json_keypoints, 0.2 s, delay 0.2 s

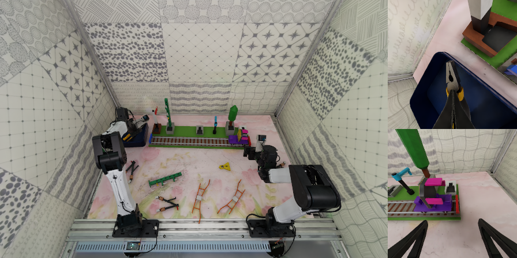R 394 -297 97, 92 2 -39, 0 -100 -5, 92. L 552 408 68, 60 -6 -80, -67 -58 -46, 0. Camera -135 44 878, 64 0 -76, 0 -100 0
{"right": {"points": [283.2, -300.1, 143.3, 393.5, -241.6, 99.4, 393.8, -353.3, 93.7]}, "left": {"points": [480.3, 416.0, 163.8, 545.7, 402.6, 63.6, 559.1, 414.3, 72.8]}}

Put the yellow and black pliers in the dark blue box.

{"right": {"points": [283.2, -300.1, 143.4, 393.6, -241.6, 99.6, 393.9, -353.3, 93.9]}, "left": {"points": [476.1, 418.8, 137.7, 540.8, 406.9, 36.8, 554.0, 418.9, 45.8]}}
